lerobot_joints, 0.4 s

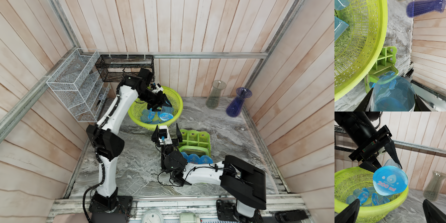R joints 69 109 55 73 63 -27, 299 49 257, 99 8 14, 5 -98 17, 90. L joints -18 123 136 -81 42 -28, 409 57 273, 7 -72 -69, -1 -69 72, 45. Camera -51 28 799, 63 4 -77, 6 -100 0
{"right_j1.pos": 69.0, "right_j2.pos": 108.6, "right_j3.pos": 54.6, "right_j4.pos": 73.2, "right_j5.pos": 62.9, "right_j6.pos": -27.4, "right_grip.pos": 96, "left_j1.pos": -17.6, "left_j2.pos": 122.8, "left_j3.pos": 136.2, "left_j4.pos": -80.7, "left_j5.pos": 41.7, "left_j6.pos": -27.8, "left_grip.pos": 48}

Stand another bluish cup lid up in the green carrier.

{"right_j1.pos": 67.5, "right_j2.pos": 111.5, "right_j3.pos": 58.8, "right_j4.pos": 73.2, "right_j5.pos": 63.4, "right_j6.pos": -53.6, "right_grip.pos": 96, "left_j1.pos": -17.6, "left_j2.pos": 122.8, "left_j3.pos": 136.2, "left_j4.pos": -80.7, "left_j5.pos": 41.7, "left_j6.pos": -27.8, "left_grip.pos": 1}
